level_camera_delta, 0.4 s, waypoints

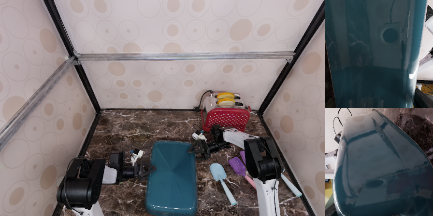R 139 776 415, -93 30 -21, 28 95 10, 82. L -70 788 332, 97 22 14, 23 -96 -13, 80. Camera 847, -2 72 70, 100 2 0

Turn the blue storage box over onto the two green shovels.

R500501500500500500506 L500501500500500500470
